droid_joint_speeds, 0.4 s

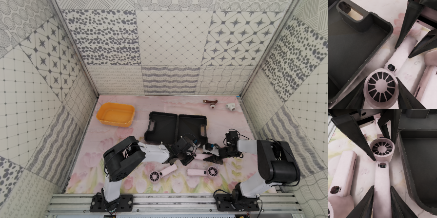R joints -3 93 34 -28 -49 -86, 228 -191 25, 8 75 -65, 99 -11 -1, 31. L joints -59 110 60 0 0 1, 238 -94 36, 32 -55 -77, -86 -51 1, 58. Camera -120 62 886, 64 -1 -77, -1 -100 1

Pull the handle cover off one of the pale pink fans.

[-0.02, -0.11, 0.09, -0.24, -0.01, -0.07, 0.82, 0.00, 0.00, 0.00, 0.00, 0.00, -0.01, 0.55]
